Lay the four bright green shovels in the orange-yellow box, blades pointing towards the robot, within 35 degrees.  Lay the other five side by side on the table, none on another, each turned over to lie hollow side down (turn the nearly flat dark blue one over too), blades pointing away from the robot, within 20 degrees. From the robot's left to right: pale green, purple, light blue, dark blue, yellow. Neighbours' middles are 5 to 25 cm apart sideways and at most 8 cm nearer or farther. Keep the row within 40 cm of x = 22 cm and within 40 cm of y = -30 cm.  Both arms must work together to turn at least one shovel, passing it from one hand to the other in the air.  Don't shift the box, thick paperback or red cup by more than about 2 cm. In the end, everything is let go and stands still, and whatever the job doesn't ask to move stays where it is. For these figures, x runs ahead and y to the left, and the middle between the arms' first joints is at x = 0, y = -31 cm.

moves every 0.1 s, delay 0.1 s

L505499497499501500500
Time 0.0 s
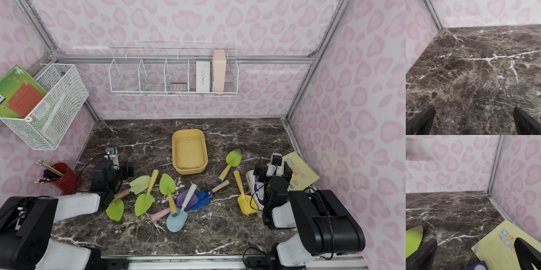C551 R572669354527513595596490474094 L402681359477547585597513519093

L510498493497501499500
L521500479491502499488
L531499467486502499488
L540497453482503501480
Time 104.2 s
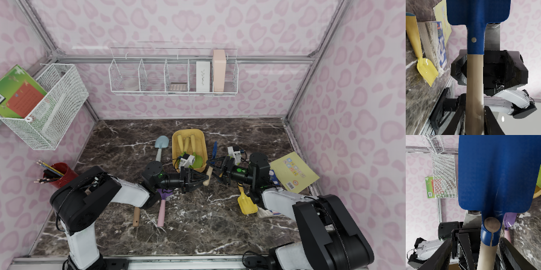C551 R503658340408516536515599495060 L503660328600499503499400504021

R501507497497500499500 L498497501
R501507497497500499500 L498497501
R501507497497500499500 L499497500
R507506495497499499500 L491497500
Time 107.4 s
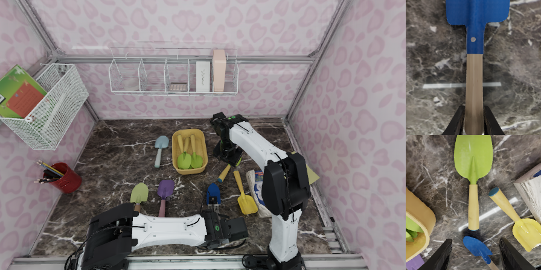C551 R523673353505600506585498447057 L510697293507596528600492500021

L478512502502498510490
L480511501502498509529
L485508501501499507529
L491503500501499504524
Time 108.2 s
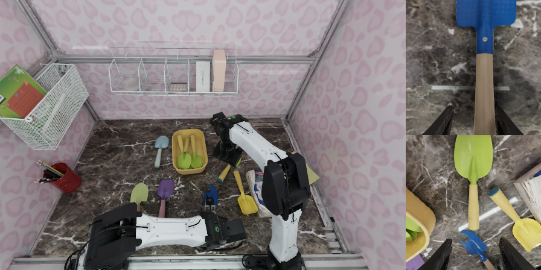C551 R523673353505600506585498447057 L504700294498595531600502501048

L500442502
L489432522498503497500
L474430540497507496500
L457441558496507497500
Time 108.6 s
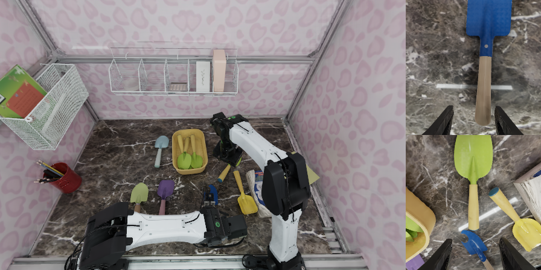C551 R523673353505600506585498447057 L502689297496595530600504501048

L451455564495507498500
L450470560496508498500
L454477558496508497500
L456479560498508495500
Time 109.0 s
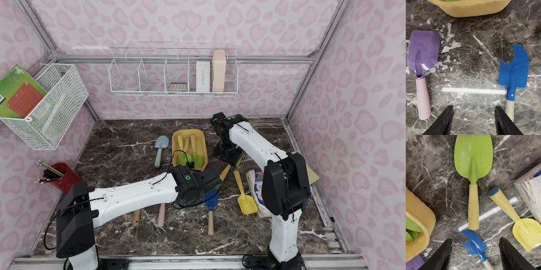C551 R523673353505600506585498447057 L484677320495596528600504504048

L459478564500508493500
L460480566503509493500
L464481569505509492500
L466482572507509492500
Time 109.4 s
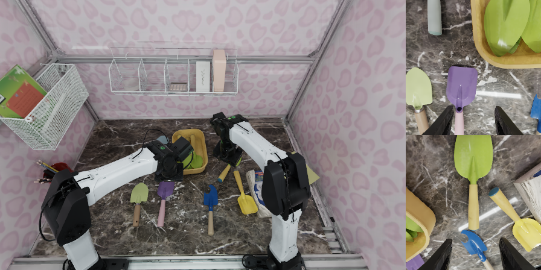C551 R523673353505600506585498447057 L463676340492597524600507505048

L467485576508509492500
L469494572507508494505
L471499566506507495505
L484497550506507495500
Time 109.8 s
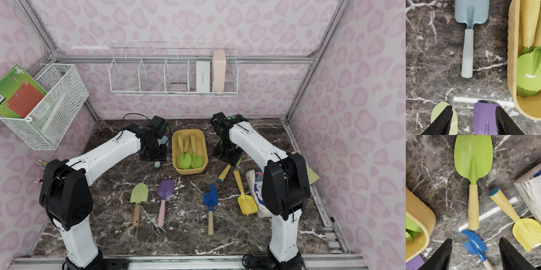C551 R523673353505600506585498447057 L446675362493596527600505506051

L494492539507507494500
L505488525507506494500
L512487518507506494500
L514487515506505494500
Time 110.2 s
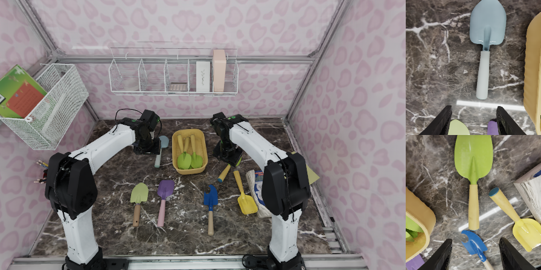C551 R523673353505600506585499447057 L439677370493596527600506505053

L513488514506504494500
L513488514506504494500
L513489513506504494500
L511490512505503495500
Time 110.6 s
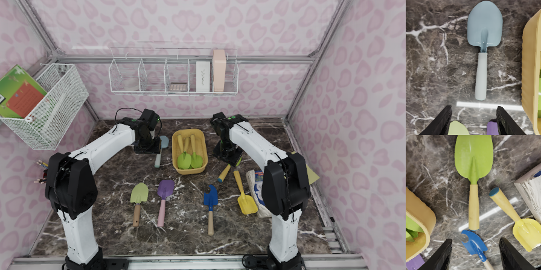C551 R523673353505600506585499447057 L440676371495596529600504503053

L508492508504502496500
L504495504502501498500
L502499501
hold
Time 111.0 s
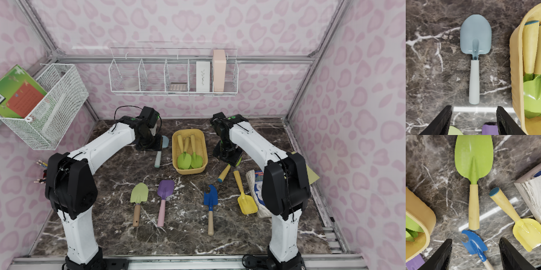C551 R523673353505600506585499447057 L442674374500595533600500501053

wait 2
L499506498
L500512497
L500529496501500500500
L501545493502500500505
L501550494
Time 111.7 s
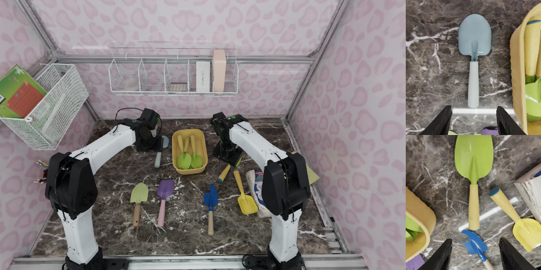C551 R523673353505600506585499447057 L442682373500595532600500501055

L503545499504500499500
L503535505505499499500
L501535503
L499532498500499500500
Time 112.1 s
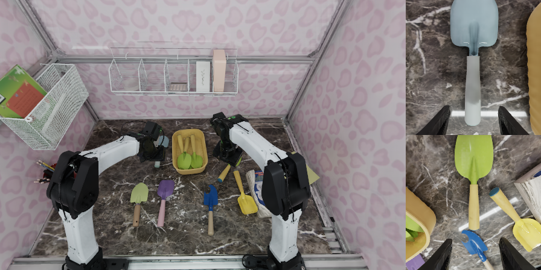C551 R523673353505600506585499447057 L443693372501594535600499500057

L497530494498499501500
L497521494
L497515494
L497510494
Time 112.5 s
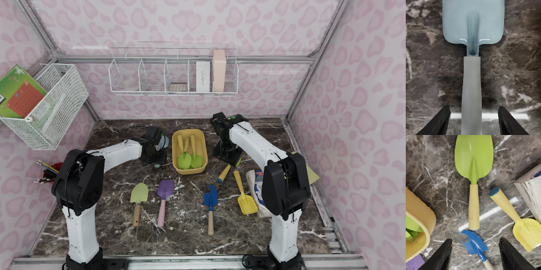C551 R523673353505600506585499447057 L443698372501594535600499500057

L497509493
L497510493497499501500
L496510492497499501500
L497509493497499501500
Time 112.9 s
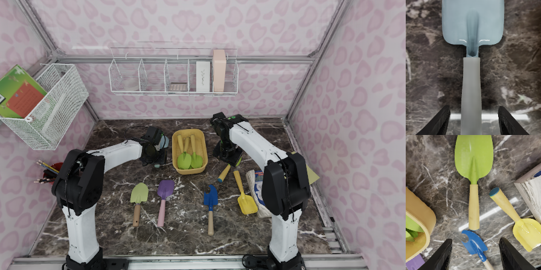C551 R523673353505600506585499447057 L443699372501594535600499500057

L497507494
L498504497
L499501498
L499501499
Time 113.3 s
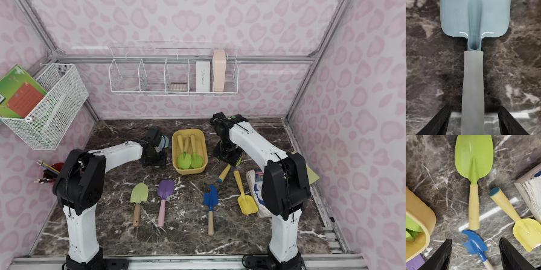C551 R523673353505600506585499447057 L442700371500594533600500500057

L499501499
L499501499
L499501498
L499501498
L499501499
L499501498
L499501499
L499501498
L499501499500500501460
L499501499500500501460
L500501499499501500462
